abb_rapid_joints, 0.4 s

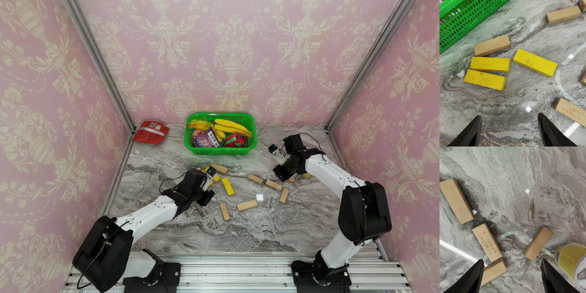R joints 13 98 72 -41 1 -25, 386 -220 103, 36 5 -93, 58 -80 18, 66. L joints -32 78 40 -10 -2 11, 305 120 97, 58 -33 -74, -62 -77 -15, 62. Camera -109 58 897, 62 0 -78, 0 -100 0
T_ROB_R: MoveAbsJ [13.2,98.3,71.7,-40.9,1.4,-25.1], vmax, fine, tool0;
T_ROB_R: g_MoveTo 65.5;
T_ROB_L: MoveAbsJ [-31.6,78.4,40.2,-10.0,-1.6,11.0], vmax, fine, tool0;
T_ROB_L: g_MoveTo 61.7;

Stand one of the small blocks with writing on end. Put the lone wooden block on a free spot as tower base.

T_ROB_R: MoveAbsJ [17.6,109.3,86.6,-58.8,4.7,-30.0], vmax, fine, tool0;
T_ROB_R: g_MoveTo 55.5;
T_ROB_L: MoveAbsJ [-39.2,86.7,50.9,-18.6,2.5,14.1], vmax, fine, tool0;
T_ROB_L: g_MoveTo 61.6;
